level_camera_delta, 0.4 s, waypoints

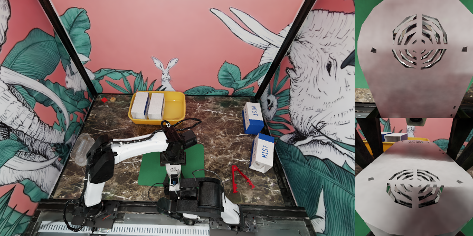R -17 836 285, -6 16 99, 100 -1 7, 61. L -20 779 316, 0 100 0, 100 0 4, 70. Camera 878, 0 80 60, 100 0 0

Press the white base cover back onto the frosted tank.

R501503500499499498459 L502510498499500502459
